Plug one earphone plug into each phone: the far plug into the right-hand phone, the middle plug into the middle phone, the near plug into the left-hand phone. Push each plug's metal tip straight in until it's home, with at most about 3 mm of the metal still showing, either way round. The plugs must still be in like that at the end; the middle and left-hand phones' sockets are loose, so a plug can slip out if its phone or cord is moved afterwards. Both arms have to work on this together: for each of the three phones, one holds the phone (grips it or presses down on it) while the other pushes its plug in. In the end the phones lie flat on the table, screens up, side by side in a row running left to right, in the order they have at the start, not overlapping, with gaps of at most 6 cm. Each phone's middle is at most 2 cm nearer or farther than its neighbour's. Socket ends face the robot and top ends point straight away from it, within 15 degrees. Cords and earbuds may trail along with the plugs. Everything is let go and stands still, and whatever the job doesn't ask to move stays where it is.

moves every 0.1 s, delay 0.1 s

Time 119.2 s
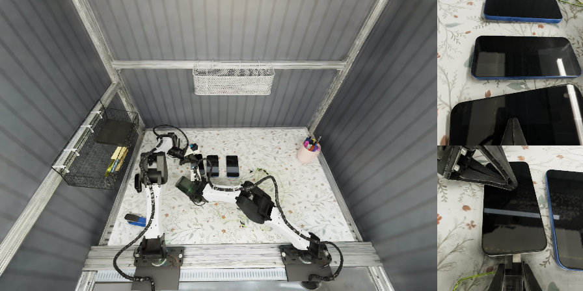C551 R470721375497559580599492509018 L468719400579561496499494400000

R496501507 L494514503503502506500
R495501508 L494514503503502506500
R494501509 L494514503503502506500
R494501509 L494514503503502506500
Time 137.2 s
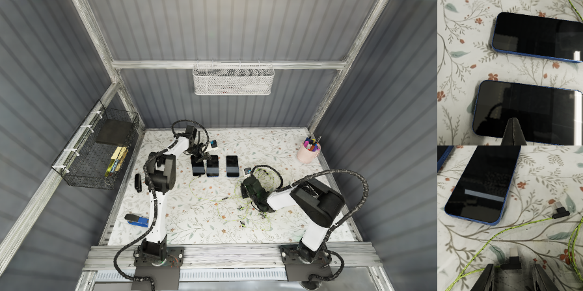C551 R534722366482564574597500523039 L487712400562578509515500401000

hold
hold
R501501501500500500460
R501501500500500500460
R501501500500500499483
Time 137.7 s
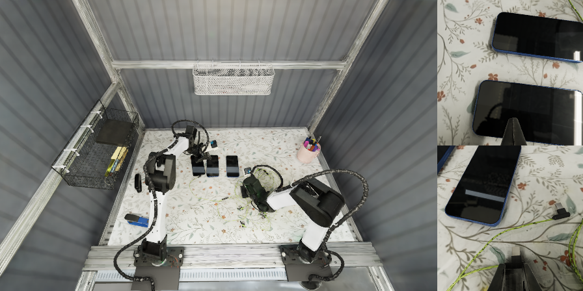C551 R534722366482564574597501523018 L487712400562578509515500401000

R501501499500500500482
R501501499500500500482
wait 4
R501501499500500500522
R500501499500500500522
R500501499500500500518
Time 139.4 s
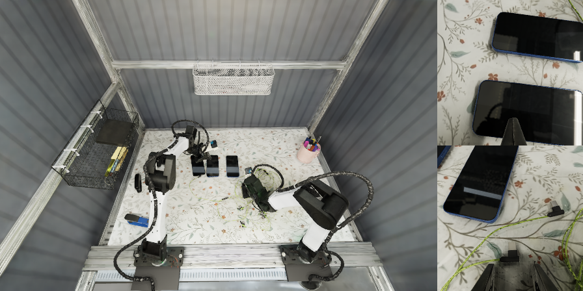C551 R535721365483566573597499524038 L487712400562578509515500401000

R494490509502497502500
R493492508502498502500
R493492508503499502500
R493491508503500502500
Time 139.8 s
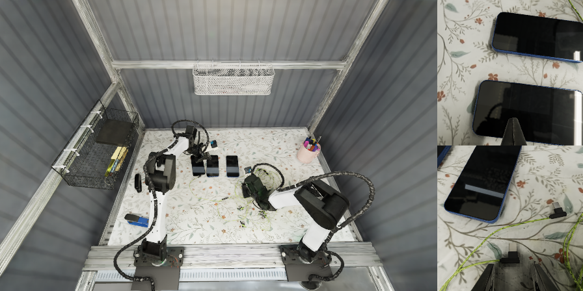C551 R535721365481567572597499526038 L487712400562578509515500401000

R493490508503500503500
R493488509504500503500
R493488509504500503500
R493488509504500503500
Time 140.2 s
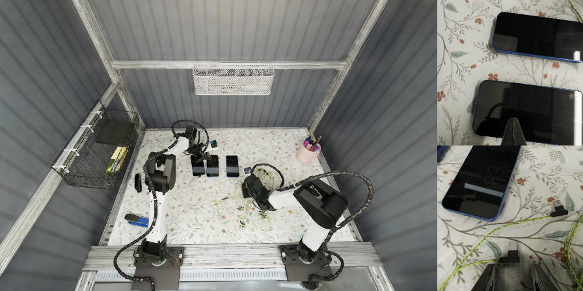C551 R535721365482567572596498526038 L487712400562578509515500401000

R494489508503500503500
R495491506502500502500
R498495503
R500497501
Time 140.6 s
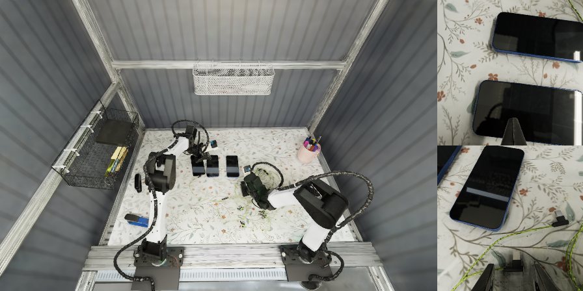C551 R534719367480565573596500526038 L487712400562578509515500401000

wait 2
R500502500
R500504500
R500505500
R500507500
R501508500
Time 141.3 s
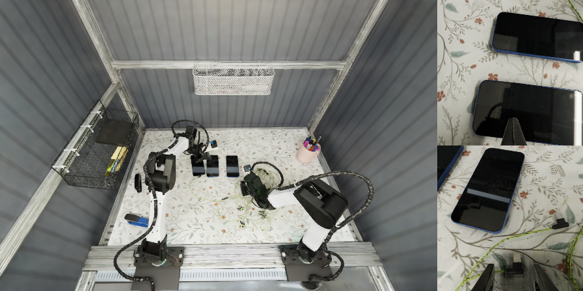C551 R534719368480565574596500526038 L487712400562578509515500401000

R501509499
R502507499
R502506498
R502506498
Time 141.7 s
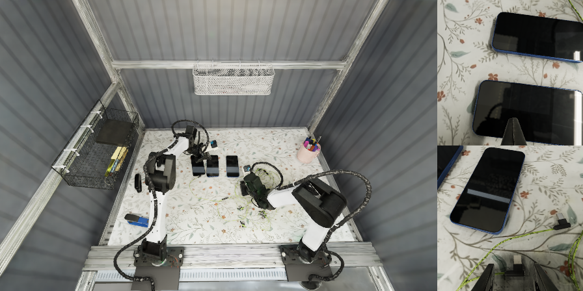C551 R533719368480564574596500526038 L487712400562578509515500401000

R502506498
R502506497
R502505497
R502504498
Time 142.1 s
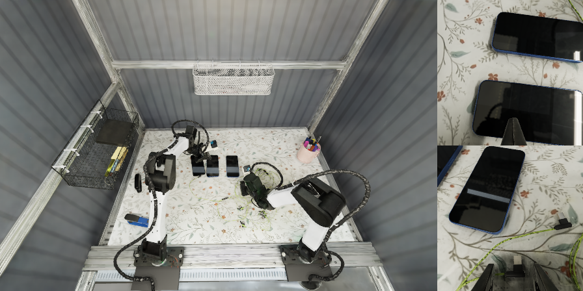C551 R533720368480564574596500526038 L487712400562578509515500401000

R502504498
R502503498
R501502498
hold
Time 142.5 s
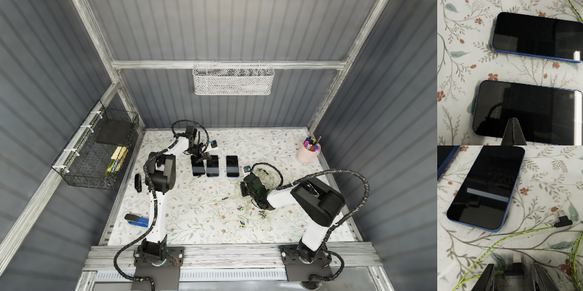C551 R534721368480565573596500526038 L487712400562578509515500401000

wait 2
R500501500
R500502499
R500502499
hold
R500501500500500500461
R500502500500500500461
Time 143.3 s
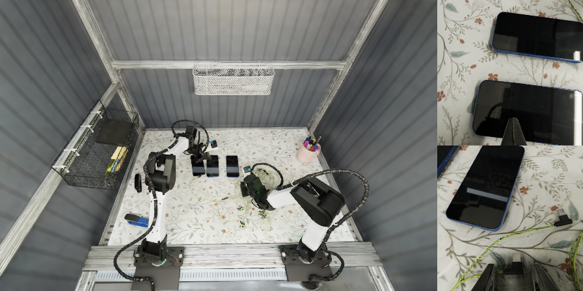C551 R534721367480565573596500526028 L487712400562578509515500401000

R500502500500500500483
R500501500500500500483
R500501499500500500483
hold
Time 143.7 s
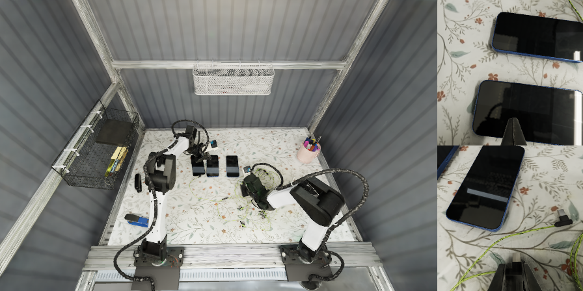C551 R534721368480564574596500526018 L487712400562578509515500401000

hold
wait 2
R494488498500501500490 L500504500
R487474497500502499490 L500506500
R485467497500503499490 L500508500
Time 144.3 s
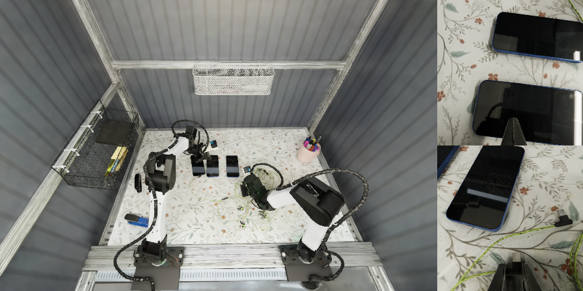C551 R534721367480565573597500526018 L487712400562578509515500401000

R473469497502505500490 L500511501
R465476497504508501490 L499513500
R461487494504510500490 L499516499500500499500
R475495496503509499490 L499513498
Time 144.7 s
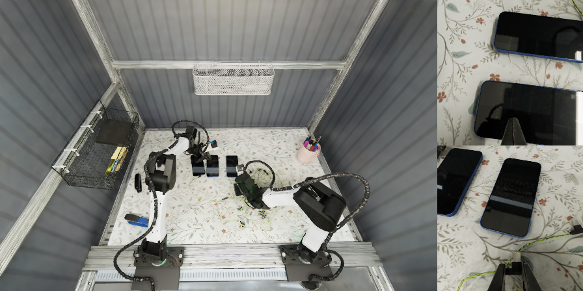C551 R523714365481564574597499525018 L487713401562577510515501401000

R479496498502510499490 L499513498
R476494499503512499490 L499512499
R464491499505512500490 L499514499
R471491497504509501490 L499514497
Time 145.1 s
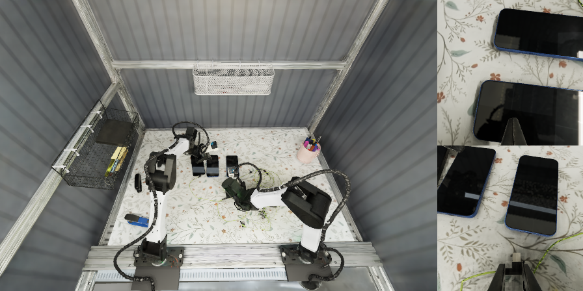C551 R513716364487564576598497519018 L488714401563577511515502401000

R476492496504510500490 L498515497
R476493497504511499490 L498515497
R466492497505512499490 L498516498
R474492495504509499490 L498514497
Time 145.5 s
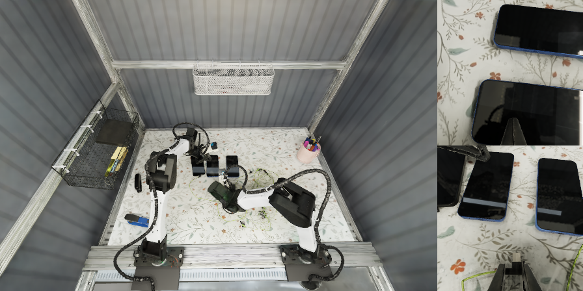C551 R502716362491562578599497513018 L488716402563577511515502401000

R481499498503508499490 L498514497
R489505503503509498490 L498514497
R486508506503508498490 L498514497
R487506506504507499490 L498514496
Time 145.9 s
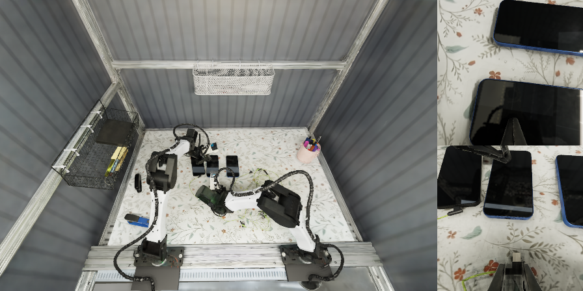C551 R493719361495561579600497508018 L488718402563577511515502401000

R490499502504505499490 L498513496
R493495505503504500490 L498511496
R497496509502503499490 L498509497
R499497511 L498509496
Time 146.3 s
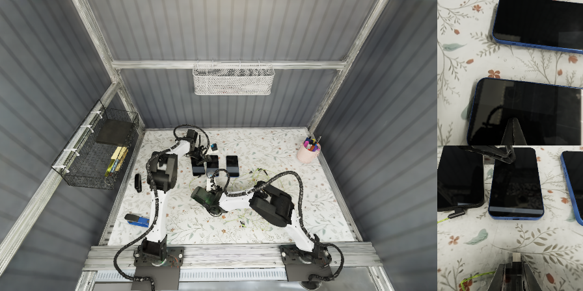C551 R490721363498559581600496505018 L488719402563577511515502401000

R500497509 L498509496
R500497510 L498509496
R500498512 L498508496
R500498513 L498508496
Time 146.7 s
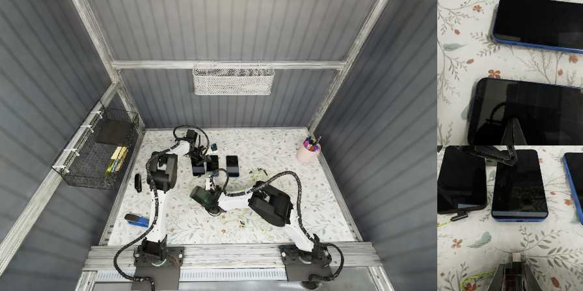C551 R489721363498559581600497505018 L488720402564576511515502401000

R501498513 L498508496
R501499513 L498507496
R500499510 L498507496
R500499508 L498507496
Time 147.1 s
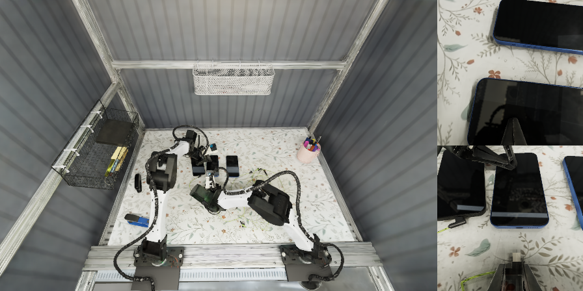C551 R489721366499558581600496504018 L488720402565575511515502401000

R500499507 L498507496
R500499506 L498507496
R500499506 L498507496
R500499506 L498507496
R501499505 L498507496
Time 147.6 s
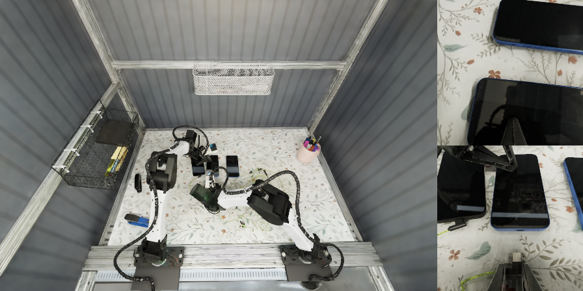C551 R489721366499558581600496504018 L488720402565575511515502401000

R502499503 L498507496
L498507496
L498507496
L498507496
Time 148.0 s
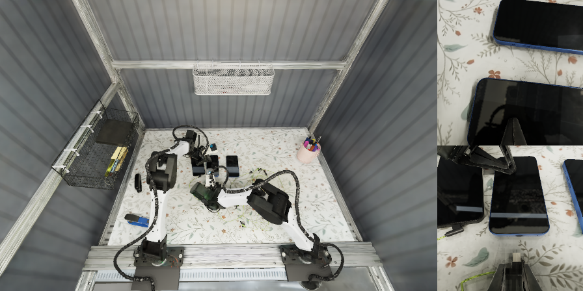C551 R489721368500558581600496503018 L488720402565575511515502401000

L498507496
L498507496
R500498501 L498509496
R499497504499500500490 L498510496
R499497506 L498511497
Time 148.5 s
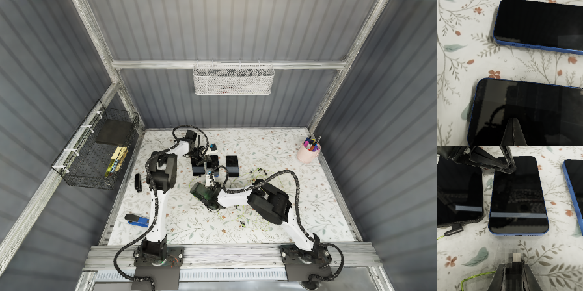C551 R489721368500558581600495503018 L488720402565575511515502401000

R498498508 L498512496498500503500
R498500506499500501490 L498512496498500503500
R497501504 L498512497498500503500
R497500503 L498512497498500503500
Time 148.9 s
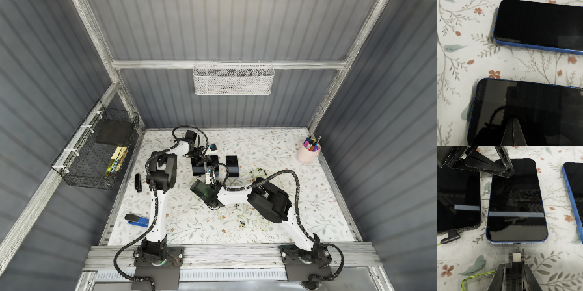C551 R489721370501559580600495503018 L488720402565575511515502401000

R497500503 L498512496498500503500
R497499502 L498512496498500503500
R497499502 L498512496498500503500
R497499501 L498512497498500503500
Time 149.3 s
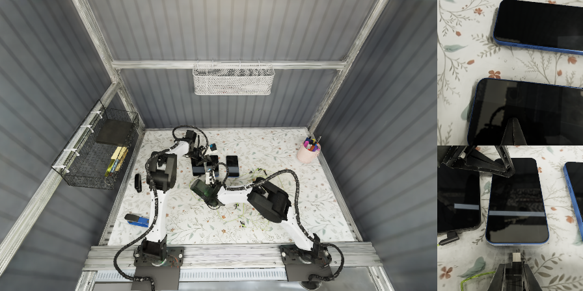C551 R489721370501560580600495503018 L488720402566575511515502401000

R497499501 L498512497498500503500
R497499501 L498512496498500503500
R497499501 L498512496498500503500
R497499501 L498512497498500503500
R498499501 L498512497498500504500
R498499500 L498512496498500504500
L498512496498500504500
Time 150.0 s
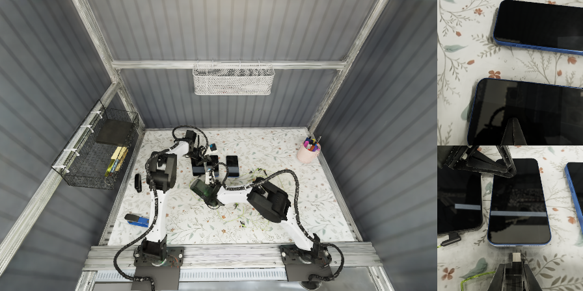C551 R489721371500560580600495503018 L488720402566574511515501401000

L498512496498500504500
L498512497498500504500
L498512496498500504500
R501500501 L498512497498500504500
L498512497498500504500
R502500502 L498512496498500504500
R503501502 L498512496498500504500
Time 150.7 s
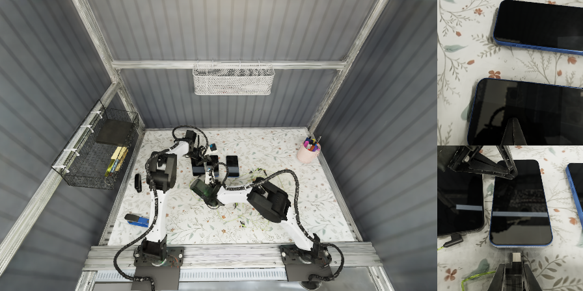C551 R488721371499560580600496503018 L488720402566574511515501401000

R503501503 L498512497498500504500
R504501502 L498512496498500504500
R503501501 L498512497498500504500
R503502501 L498512496498500504500
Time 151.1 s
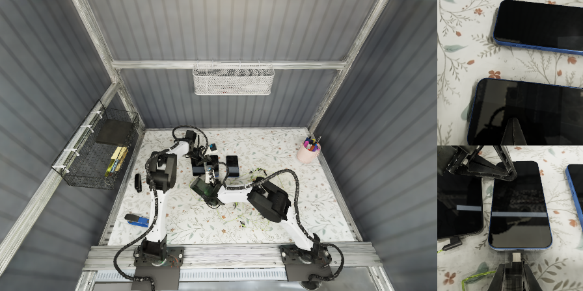C551 R489720372499559580600497503018 L488720402566574511515501401000

R503502500 L498512497498500504500
R503502500 L498512496498500504500
R503502500 L498512496498500504500
R503502500 L498512496498500504500
R503502499 L498512497498500504500
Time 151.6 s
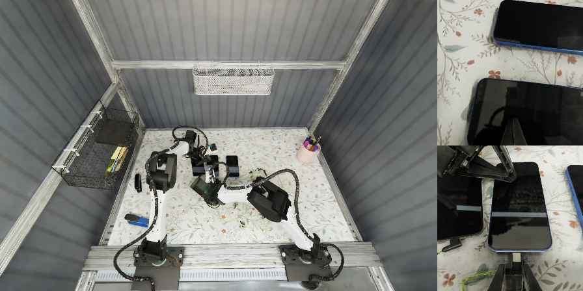C551 R489720372499559581600497503018 L488720402566574511515501401000

R503502499 L498512497498500504500
R502501499 L498512496498500504500
L498512497498500504500
L498512496498500504500
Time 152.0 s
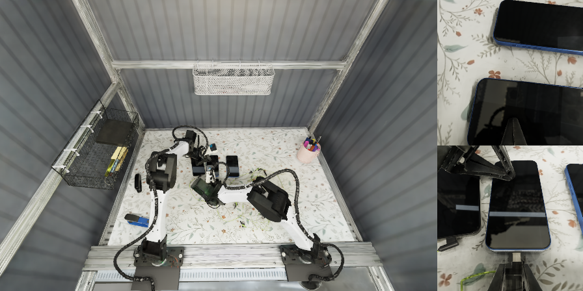C551 R489721372500559580600496503018 L488720402566574511515501401000

L498512496498500504500
R501500500 L498512496498500504500
R501500501 L498512496498500504500
R501500501 L498512496498500504500
R502500502 L498512496498500504500
R502500502 L498512496498500504500
R502500503 L498512496498500504500
R502500503 L498512497498500504500
R502500503 L498512496498500504500
